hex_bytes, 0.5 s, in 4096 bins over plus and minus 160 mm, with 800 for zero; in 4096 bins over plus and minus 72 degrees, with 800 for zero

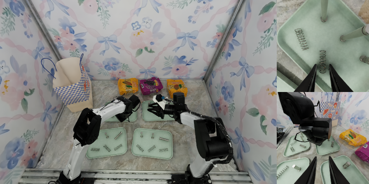R 48 721 478, -93 24 27, 29 3 96, 30. L -144 858 501, -30 91 29, 71 1 71, 31. Camera 878, -3 76 64, 100 3 0

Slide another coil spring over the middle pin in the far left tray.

800800800800800800AAC7F38037F78087FF808FFF
